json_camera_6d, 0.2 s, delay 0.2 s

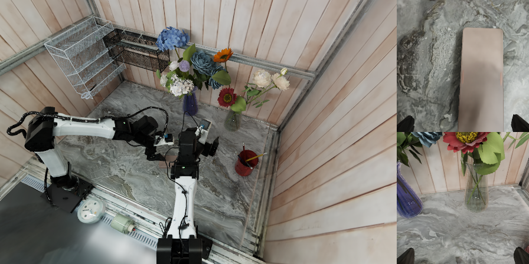R 35 10 752, 43 -49 75, 88 43 -22, 94. L -170 93 879, 56 47 68, 1 82 -57, 94. Camera 860, 1 -58 -82
{"right": {"position": [0.035, 0.010, 0.752], "rotation": [0.215, -0.756, -0.619, 0.875, 0.430, -0.221], "gripper": 0.094}, "left": {"position": [-0.170, 0.093, 0.879], "rotation": [0.832, -0.321, -0.453, 0.005, 0.821, -0.571], "gripper": 0.094}}

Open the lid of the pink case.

{"right": {"position": [0.035, 0.010, 0.752], "rotation": [0.215, -0.756, -0.619, 0.875, 0.430, -0.221], "gripper": 0.094}, "left": {"position": [-0.167, 0.096, 0.877], "rotation": [0.831, -0.314, -0.459, -0.011, 0.816, -0.579], "gripper": 0.094}}
